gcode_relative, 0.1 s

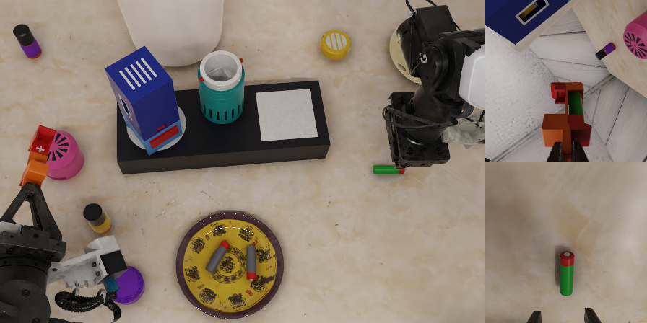R 328 -247 65, 3 2 -100, -100 -2 -3, 32. L 212 229 190, 98 9 -17, -19 56 -81, 5. Camera 3 -2 745, 41 -2 -91, -1 -100 2

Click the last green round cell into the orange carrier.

T2 G91 G1 X0.0 Y0.0 Z0.0 A0.0 B0.0 C0.0 S0.0
